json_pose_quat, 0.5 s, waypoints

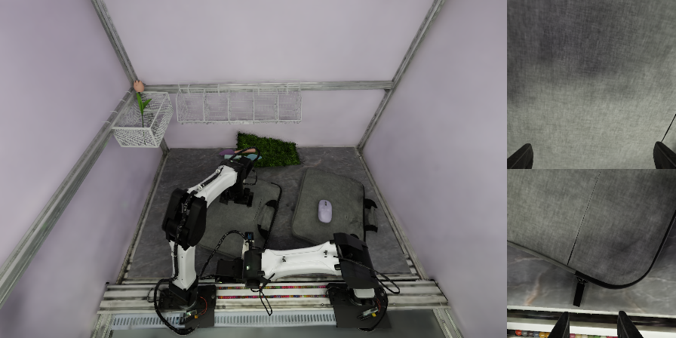R 88 92 70, 37 9 -93, 0 -100 -10, 34. L 336 132 85, 3 0 -100, -18 -98 -1, 88. Camera -119 72 875, 64 -1 -77, -2 -100 0
{"right": {"position": [0.088, 0.092, 0.070], "rotation": [0.048, -0.981, 0.009, -0.187], "gripper": 0.034}, "left": {"position": [0.336, 0.132, 0.085], "rotation": [0.003, -0.996, 0.088, -0.013], "gripper": 0.088}}

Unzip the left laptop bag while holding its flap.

{"right": {"position": [0.079, 0.116, 0.071], "rotation": [0.040, -0.976, 0.013, -0.215]}}
